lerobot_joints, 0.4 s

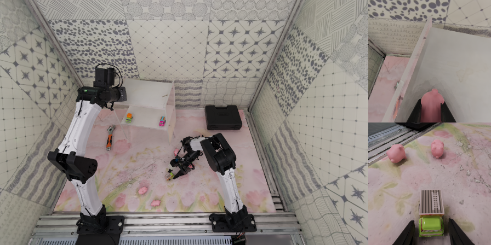R joints 28 129 75 -49 -59 -105, 237 -16 15, -49 71 -50, 82 57 0, 45. L joints -12 114 135 -61 -12 -10, 512 240 358, 77 5 -64, 7 -100 2, 22. Camera -119 -69 903, 63 -1 -77, -1 -100 1
{"right_j1.pos": 27.9, "right_j2.pos": 128.7, "right_j3.pos": 75.4, "right_j4.pos": -49.0, "right_j5.pos": -58.7, "right_j6.pos": -105.2, "right_grip.pos": 48, "left_j1.pos": -12.0, "left_j2.pos": 113.9, "left_j3.pos": 135.0, "left_j4.pos": -61.4, "left_j5.pos": -12.5, "left_j6.pos": -10.1, "left_grip.pos": 24}

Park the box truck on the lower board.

{"right_j1.pos": 28.1, "right_j2.pos": 128.0, "right_j3.pos": 75.1, "right_j4.pos": -48.9, "right_j5.pos": -59.0, "right_j6.pos": -104.6, "right_grip.pos": 34, "left_j1.pos": -12.0, "left_j2.pos": 114.3, "left_j3.pos": 135.3, "left_j4.pos": -60.3, "left_j5.pos": -11.8, "left_j6.pos": -8.8, "left_grip.pos": 22}
